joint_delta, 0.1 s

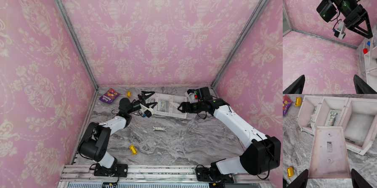R joints 18 83 71 -44 -17 14, 339 -145 206, 41 44 -80, 23 -90 -38, 70. L joints -20 88 43 59 47 65, 340 51 310, 37 -91 17, -16 -24 -96, 80. Camera -134 88 897, 65 5 -76, 5 -100 -3

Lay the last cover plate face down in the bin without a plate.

R521552525545615557478 L511497502454464445499
